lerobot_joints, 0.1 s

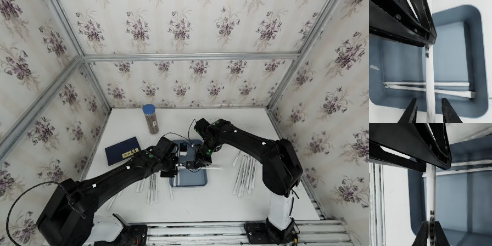R joints 35 117 92 -66 -31 -46, 256 -4 103, -30 43 -85, 94 -4 -35, 7. L joints -36 83 50 -29 12 59, 256 81 95, 27 -42 -87, -95 5 -32, 30. Camera -60 51 789, 65 -1 -76, -2 -100 0
{"right_j1.pos": 35.1, "right_j2.pos": 116.9, "right_j3.pos": 92.0, "right_j4.pos": -65.6, "right_j5.pos": -31.4, "right_j6.pos": -46.4, "right_grip.pos": 8, "left_j1.pos": -35.7, "left_j2.pos": 82.8, "left_j3.pos": 49.7, "left_j4.pos": -28.7, "left_j5.pos": 11.7, "left_j6.pos": 58.9, "left_grip.pos": 34}

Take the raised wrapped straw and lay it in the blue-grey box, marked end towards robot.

{"right_j1.pos": 35.1, "right_j2.pos": 116.9, "right_j3.pos": 92.0, "right_j4.pos": -65.6, "right_j5.pos": -31.4, "right_j6.pos": -46.3, "right_grip.pos": 5, "left_j1.pos": -35.7, "left_j2.pos": 82.8, "left_j3.pos": 49.7, "left_j4.pos": -28.7, "left_j5.pos": 11.7, "left_j6.pos": 58.9, "left_grip.pos": 31}
